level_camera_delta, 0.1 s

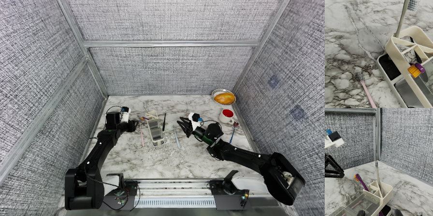R 96 604 417, -79 -5 61, 61 0 79, 26. L -193 698 468, 38 60 71, 93 -26 -27, 51. Camera 853, -1 76 65, 100 1 0

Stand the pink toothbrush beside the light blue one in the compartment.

R500500500500500500501 L480520494472492507501
